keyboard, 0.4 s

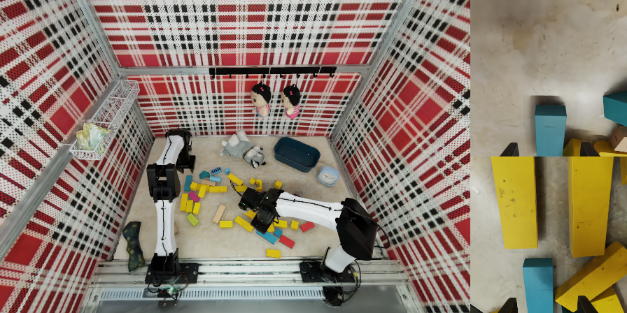R 107 826 290, -3 100 4, 59 -1 81, 42. L -255 832 575, 0 100 -9, 100 0 1, 44. Camera 888, 0 78 63, 100 1 0

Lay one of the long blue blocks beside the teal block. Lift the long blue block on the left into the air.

R> x1 L> w1 x1
